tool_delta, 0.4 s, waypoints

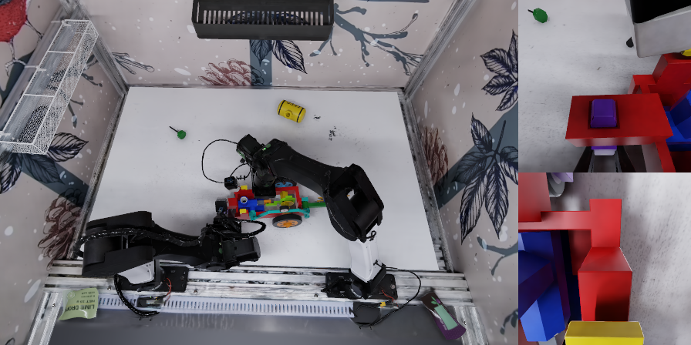R -5 861 368, -13 99 0, -7 -1 100, 12. L -113 868 301, -4 47 88, 100 1 4, 17. Camera 908, -1 89 45, 100 1 0

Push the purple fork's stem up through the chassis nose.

R494501502498496501488 L506504499499502497483
